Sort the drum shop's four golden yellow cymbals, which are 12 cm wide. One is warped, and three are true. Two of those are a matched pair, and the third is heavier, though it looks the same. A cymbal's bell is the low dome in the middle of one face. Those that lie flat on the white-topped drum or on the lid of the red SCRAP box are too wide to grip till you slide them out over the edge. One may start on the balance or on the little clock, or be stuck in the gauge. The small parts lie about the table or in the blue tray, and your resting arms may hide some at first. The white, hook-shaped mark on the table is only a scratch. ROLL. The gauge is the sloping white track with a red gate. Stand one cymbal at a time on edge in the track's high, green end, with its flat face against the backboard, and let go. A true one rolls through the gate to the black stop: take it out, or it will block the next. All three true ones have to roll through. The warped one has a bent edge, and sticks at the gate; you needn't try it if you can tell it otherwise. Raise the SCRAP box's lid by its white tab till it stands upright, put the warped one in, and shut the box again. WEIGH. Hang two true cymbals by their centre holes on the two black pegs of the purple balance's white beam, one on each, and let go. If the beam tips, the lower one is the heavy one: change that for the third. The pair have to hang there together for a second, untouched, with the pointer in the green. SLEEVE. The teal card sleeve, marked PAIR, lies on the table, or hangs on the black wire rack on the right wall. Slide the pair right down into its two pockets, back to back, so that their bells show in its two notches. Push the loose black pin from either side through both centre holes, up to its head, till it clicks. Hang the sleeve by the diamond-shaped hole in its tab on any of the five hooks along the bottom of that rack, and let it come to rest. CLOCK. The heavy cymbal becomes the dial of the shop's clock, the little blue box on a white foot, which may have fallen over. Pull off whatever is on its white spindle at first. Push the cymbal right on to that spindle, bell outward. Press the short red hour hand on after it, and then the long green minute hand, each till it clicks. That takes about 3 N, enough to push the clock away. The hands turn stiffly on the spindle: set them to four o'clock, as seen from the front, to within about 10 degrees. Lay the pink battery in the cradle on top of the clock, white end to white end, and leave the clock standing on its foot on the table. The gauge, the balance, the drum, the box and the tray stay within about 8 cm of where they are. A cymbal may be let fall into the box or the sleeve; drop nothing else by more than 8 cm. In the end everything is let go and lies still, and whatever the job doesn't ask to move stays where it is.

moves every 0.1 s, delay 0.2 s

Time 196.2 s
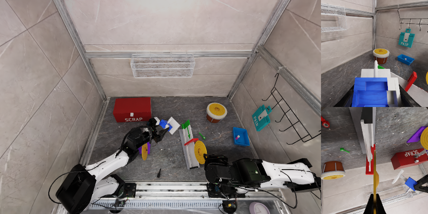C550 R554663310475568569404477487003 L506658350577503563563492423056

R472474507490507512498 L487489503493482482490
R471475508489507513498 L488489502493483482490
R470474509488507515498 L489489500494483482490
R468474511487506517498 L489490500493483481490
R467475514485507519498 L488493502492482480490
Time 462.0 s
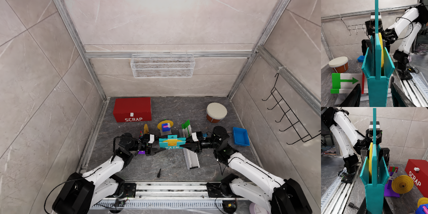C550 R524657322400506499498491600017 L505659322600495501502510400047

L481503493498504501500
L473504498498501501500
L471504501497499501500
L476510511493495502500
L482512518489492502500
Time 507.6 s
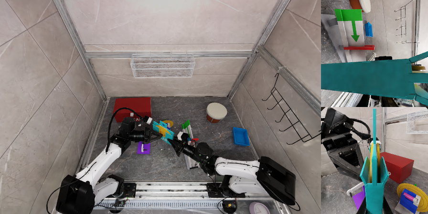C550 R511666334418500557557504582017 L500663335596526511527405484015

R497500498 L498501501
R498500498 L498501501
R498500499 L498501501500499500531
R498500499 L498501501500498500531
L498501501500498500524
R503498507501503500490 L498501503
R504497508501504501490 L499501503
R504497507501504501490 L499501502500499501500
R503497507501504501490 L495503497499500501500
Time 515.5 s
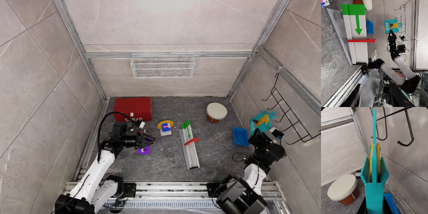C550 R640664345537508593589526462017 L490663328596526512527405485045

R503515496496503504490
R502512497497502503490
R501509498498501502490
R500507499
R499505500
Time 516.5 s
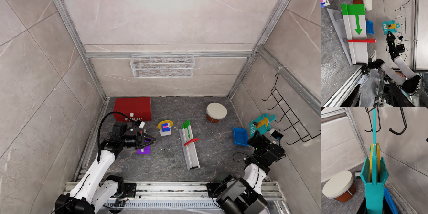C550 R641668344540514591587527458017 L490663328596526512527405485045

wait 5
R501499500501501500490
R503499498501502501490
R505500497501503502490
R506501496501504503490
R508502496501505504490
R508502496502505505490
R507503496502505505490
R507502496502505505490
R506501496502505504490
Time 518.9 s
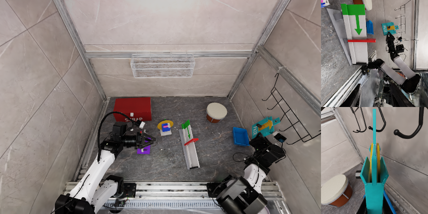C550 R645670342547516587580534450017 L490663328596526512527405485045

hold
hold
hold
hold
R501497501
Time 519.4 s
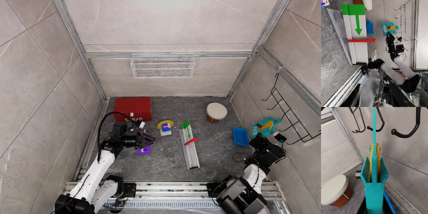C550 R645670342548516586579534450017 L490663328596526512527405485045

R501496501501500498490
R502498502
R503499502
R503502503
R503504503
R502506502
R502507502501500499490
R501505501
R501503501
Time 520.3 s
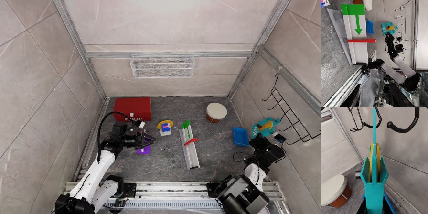C550 R646672342548516586579534449017 L490663328596526512527405485045

R500503501500499500514
R500503501
R500503501
R499508501499499502489
R499510501498499503489
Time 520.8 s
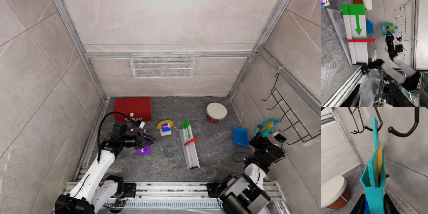C550 R647670343549513586580533450030 L490663328596526512527405485045

R498511500497499503494
R498510500498499503500
R498509500498499503500
R497509500498499503500
R497509500498499503507
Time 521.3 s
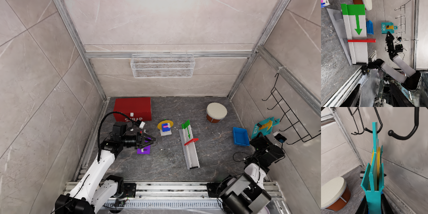C550 R647670343549513586580533450019 L490663328596526512527405485045

R497508500498499503507
R498507499498500502517
R499505499499500501513
R499502499499500500521
R500499500500500500514
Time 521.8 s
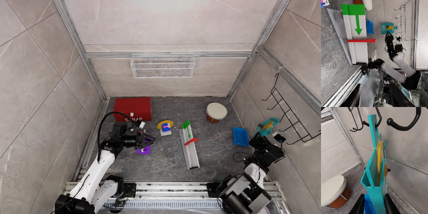C550 R646673343548516586580534450038 L490663328596526512527405485045

R500497500500500499521
R500496500501501499514
R500496500501501499521
R500496500501501499514
R500499500500500499517
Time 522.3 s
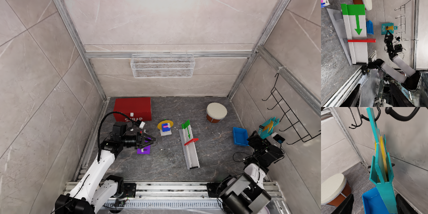C550 R646673343547517587579535450069 L490663328596526512527405485045

R499500501500500500510
R497502498499500501506
R496503496
R495503493
R495504491
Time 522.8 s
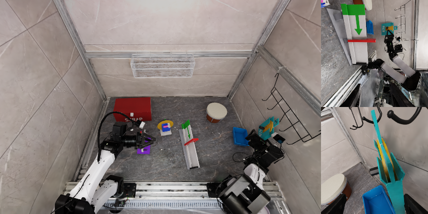C550 R646673342547516587580534450089 L490663328596526512527405485045

R494505489
R493504489
R493505489498499502500
R493506489498498503500
R493507489497498503500
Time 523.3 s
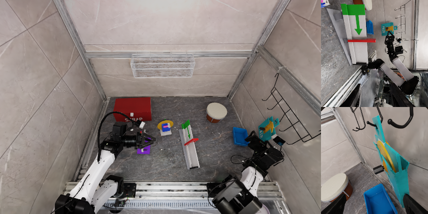C550 R643671339548515587580534450090 L490663328596526512527405485045

R492508489497498502500
R491508490497498502500
R492508490497499502500
R491509490497500502500
R491509491497500502500
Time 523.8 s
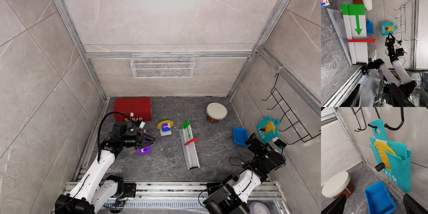C550 R641670334547515587579535450090 L490663328596526512527405485045

R490509491497499502500
R490508491497499502500
R489509492497499503500
R488509493497499502500
R492509495497499502500
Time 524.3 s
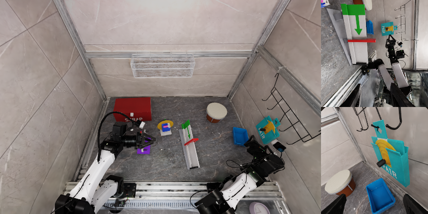C550 R637669331548515587580535450090 L490663328596526512527405485045

R494508495498500502500
R495507495
R494504495499500500500
R495501495499500499500
R497500496499500499500
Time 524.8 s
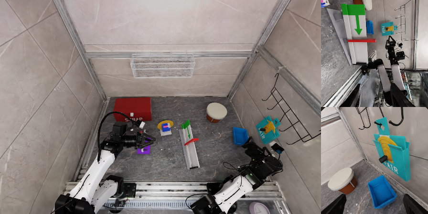C550 R634669329548515587580535450090 L490663328596526512527405485045

R498501497
R499502498
hold
hold
hold
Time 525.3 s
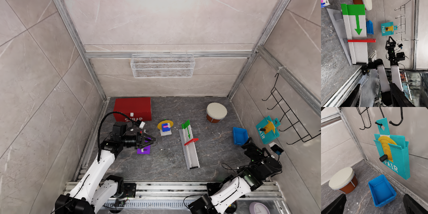C550 R633669328548515586579535450090 L490663328596526512527405485045

hold
hold
hold
hold
hold
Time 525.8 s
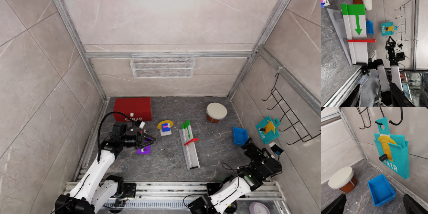C550 R633670328548515586580534450090 L490663328596526512527405485045

hold
hold
hold
hold
hold
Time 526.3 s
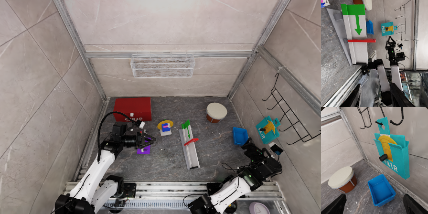C550 R633670328548515587580533450090 L490663328596526512527405485045

done
